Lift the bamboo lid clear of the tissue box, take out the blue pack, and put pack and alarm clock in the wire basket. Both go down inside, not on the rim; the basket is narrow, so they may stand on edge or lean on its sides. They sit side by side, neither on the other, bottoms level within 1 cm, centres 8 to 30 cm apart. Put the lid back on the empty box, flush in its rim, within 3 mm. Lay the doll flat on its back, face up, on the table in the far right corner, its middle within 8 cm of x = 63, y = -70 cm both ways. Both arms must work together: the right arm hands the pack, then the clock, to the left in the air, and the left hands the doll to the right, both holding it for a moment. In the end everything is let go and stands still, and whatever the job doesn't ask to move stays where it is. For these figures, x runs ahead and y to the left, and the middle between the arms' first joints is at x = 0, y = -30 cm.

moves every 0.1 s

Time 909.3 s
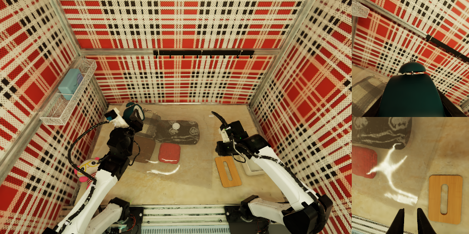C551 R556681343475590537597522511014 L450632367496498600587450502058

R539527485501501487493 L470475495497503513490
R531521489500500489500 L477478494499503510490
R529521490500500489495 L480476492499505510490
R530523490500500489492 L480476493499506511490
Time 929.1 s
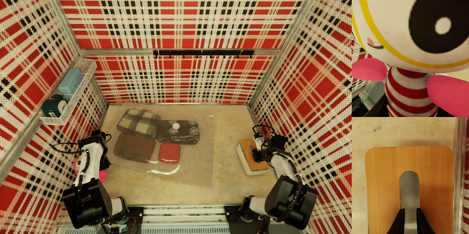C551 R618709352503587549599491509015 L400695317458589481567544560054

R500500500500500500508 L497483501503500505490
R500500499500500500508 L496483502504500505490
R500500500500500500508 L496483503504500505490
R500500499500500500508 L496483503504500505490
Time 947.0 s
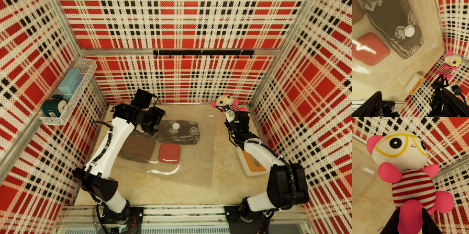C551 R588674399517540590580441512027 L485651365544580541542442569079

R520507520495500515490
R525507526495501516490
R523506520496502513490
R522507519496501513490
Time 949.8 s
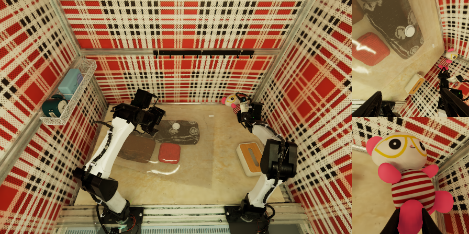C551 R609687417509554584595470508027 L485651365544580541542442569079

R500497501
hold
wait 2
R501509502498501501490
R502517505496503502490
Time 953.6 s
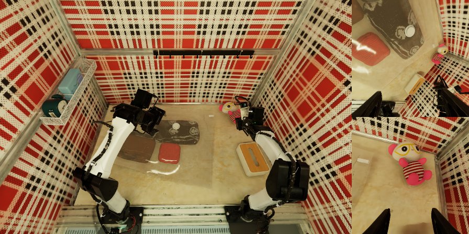C551 R602680395512563576597475506055 L485651365544580541542442569079

R493474477496502500500
R497483485
R498488491
R498487495
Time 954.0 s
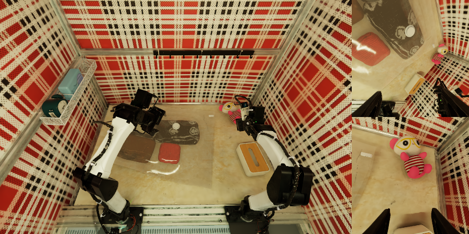C551 R601679391513568573597475506055 L485651365544580541542442569079

R498484498
R498483500504500500500
R499485501504500500500
R499491501
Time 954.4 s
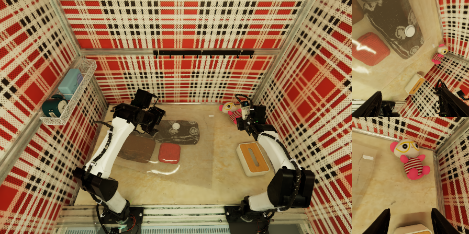C551 R600675390513566574597475505055 L485651365544580541542442569079

R500498501
hold
hold
hold
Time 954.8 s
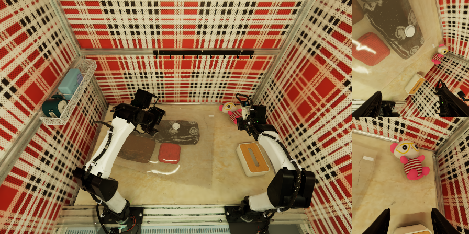C551 R600674390513565575597475505055 L485651365544580541542442569079

hold
hold
hold
hold
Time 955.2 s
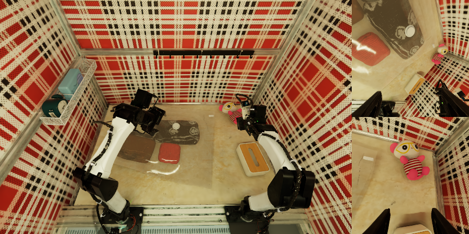C551 R600674390513565575597475505055 L485651365544580541542442569079

hold
hold
hold
hold
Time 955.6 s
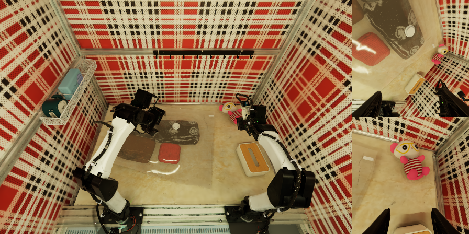C551 R600674390513565575597475505055 L485651365544580541542442569079

done
